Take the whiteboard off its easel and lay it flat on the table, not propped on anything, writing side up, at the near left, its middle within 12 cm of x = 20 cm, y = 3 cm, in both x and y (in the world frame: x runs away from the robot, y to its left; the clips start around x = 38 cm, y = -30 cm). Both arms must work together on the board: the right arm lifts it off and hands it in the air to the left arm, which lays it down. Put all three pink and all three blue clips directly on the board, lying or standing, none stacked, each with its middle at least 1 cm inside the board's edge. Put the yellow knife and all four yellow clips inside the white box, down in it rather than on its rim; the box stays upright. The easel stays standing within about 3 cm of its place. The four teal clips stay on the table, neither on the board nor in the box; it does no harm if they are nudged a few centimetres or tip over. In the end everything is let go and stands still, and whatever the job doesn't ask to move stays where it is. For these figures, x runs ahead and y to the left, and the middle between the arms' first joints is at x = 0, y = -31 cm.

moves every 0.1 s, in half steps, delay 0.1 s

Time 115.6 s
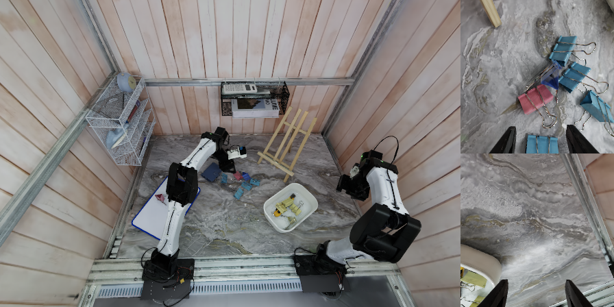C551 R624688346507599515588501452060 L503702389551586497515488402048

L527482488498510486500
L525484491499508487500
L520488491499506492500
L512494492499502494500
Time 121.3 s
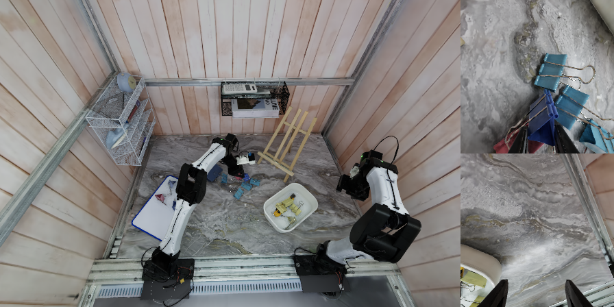C551 R624688346507599515588501452060 L516711385555583486505480402024

L439304516523472498490
L408342506514446507490
L389388502505426515490
L369444487489406525490
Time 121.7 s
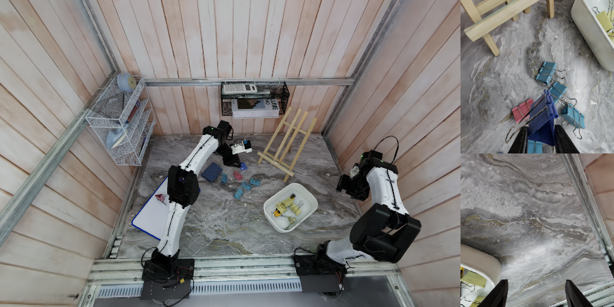C551 R624688346507599515588501452060 L507687385555583498518485403024

L362474490486392528490
L348488483484378529490
L339486478489368529490
L332478473495362528490
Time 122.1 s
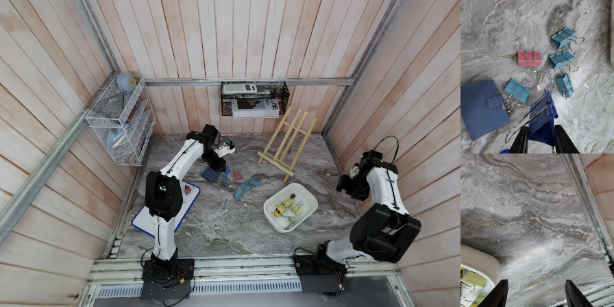C551 R624688346507599515588501452060 L486687376539592508564479426024

L331476471502358528490
L330478464505356526490
L328482459509356525490
L329484452515356524490
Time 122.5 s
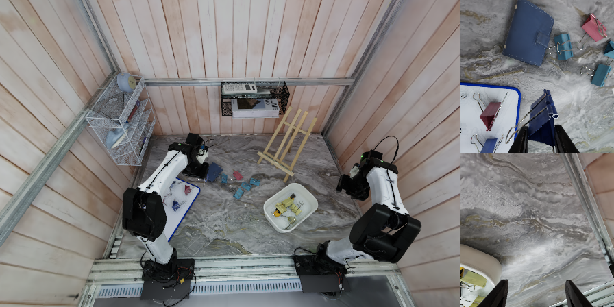C551 R624688346507599515588501452060 L462687366515597518598488482024

L329484446520356524490
L331482440527356525490
L332482438530358528490
L334482432537360529490
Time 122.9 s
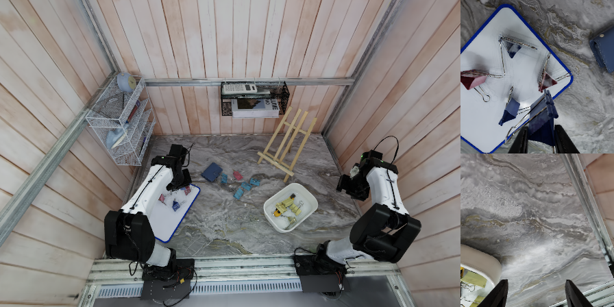C551 R624688346507599515588501452060 L439689354491597522588498547024

L336482429541362532490
L342482426546366534490
L345482427549370535490
L365494440546390534490
